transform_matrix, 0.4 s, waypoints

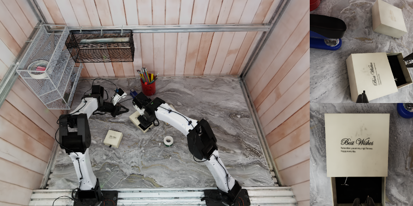R 378 73 70, 24 21 -95, 67 -74 0, 10. L 440 183 83, 17 -79 -58, -77 -47 42, 0. Camera -105 7 968, 56 1 -83, -1 -100 -2
right matrix: 0.703 0.669 0.239 0.378 0.635 -0.743 0.212 0.073 0.320 0.002 -0.948 0.070; gripper: 0.010
left matrix: 0.610 -0.775 0.166 0.440 -0.383 -0.471 -0.795 0.183 0.694 0.422 -0.584 0.083; gripper: 0.000

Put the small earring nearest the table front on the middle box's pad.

right matrix: 0.703 0.669 0.241 0.382 0.636 -0.744 0.207 0.072 0.318 0.008 -0.948 0.040; gripper: 0.007
left matrix: 0.618 -0.767 0.171 0.439 -0.378 -0.481 -0.791 0.183 0.689 0.424 -0.588 0.083
